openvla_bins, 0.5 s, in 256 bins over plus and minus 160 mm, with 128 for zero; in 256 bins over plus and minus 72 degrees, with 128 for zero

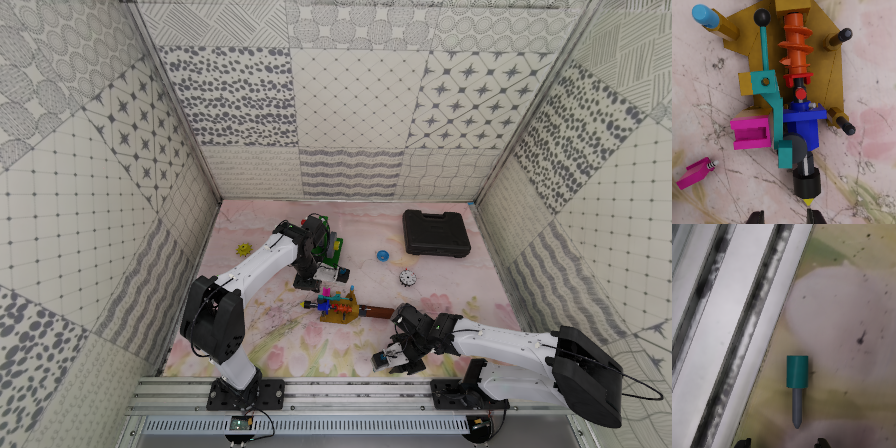R 158 405 781, -45 70 55, -34 -70 62, 26. L -57 187 818, 23 66 72, -20 76 -62, 22. Camera 888, 2 -64 -77

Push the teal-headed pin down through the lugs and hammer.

123 136 134 128 128 128 74 128 128 128 128 128 128 64
